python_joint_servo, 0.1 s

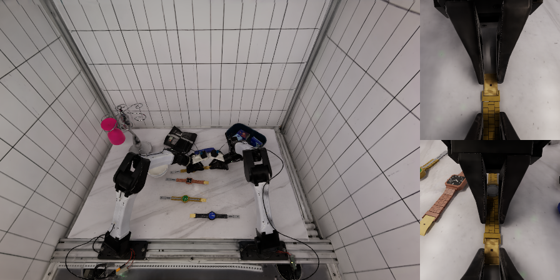R joints 9 141 102 -50 -61 -89, 422 -80 12, -15 86 -49, 99 17 -1, 15. L joints -28 130 88 -18 35 45, 413 -23 14, 9 -70 -71, -99 -14 0, 18. Camera -141 -83 891, 66 1 -75, 0 -100 -1
right.servo_j([0.165, 2.468, 1.781, -0.879, -1.062, -1.556])
right.gripper.move(0.015)
left.servo_j([-0.483, 2.269, 1.538, -0.319, 0.609, 0.777])
left.gripper.move(0.018)

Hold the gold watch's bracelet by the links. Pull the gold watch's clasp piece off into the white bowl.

right.servo_j([0.136, 2.325, 1.683, -0.836, -0.918, -1.437])
right.gripper.move(0.000)
left.servo_j([-0.485, 2.271, 1.535, -0.322, 0.603, 0.771])
left.gripper.move(0.000)
